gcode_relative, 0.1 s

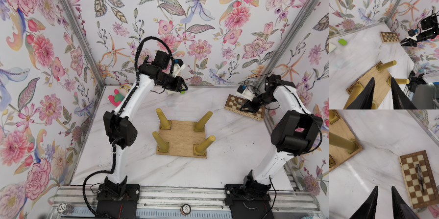R 399 -350 159, 29 36 -89, 77 -64 -1, 29. L 418 -8 299, 24 -73 -64, -63 -62 47, 34. Camera -148 75 858, 61 1 -79, 0 -100 -1

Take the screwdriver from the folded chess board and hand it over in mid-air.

T1 G91 G1 X10.1 Y-8.5 Z-5.7 A-0.3 B-0.5 C0.4 S27.7
T2 G91 G1 X0.0 Y0.0 Z0.0 A0.0 B0.0 C0.0 S33.6
